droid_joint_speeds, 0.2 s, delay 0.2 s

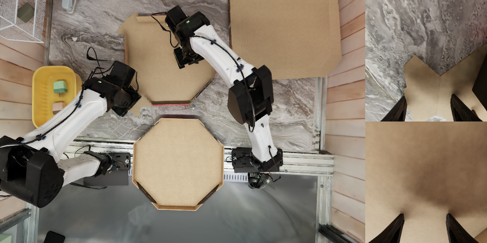R joints 34 140 121 -70 1 12, 396 -44 15, 0 -1 -100, 36 -93 1, 59. L joints -24 93 51 -47 1 -70, 234 196 14, 0 -1 -100, 72 -70 1, 57. Camera 139 -13 739, 2 0 -100, -3 -100 0

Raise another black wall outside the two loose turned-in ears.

[0.00, 0.00, 0.00, 0.00, 0.00, 0.00, 0.36, -0.03, 0.21, 0.25, -0.30, -0.05, -0.03, 0.48]
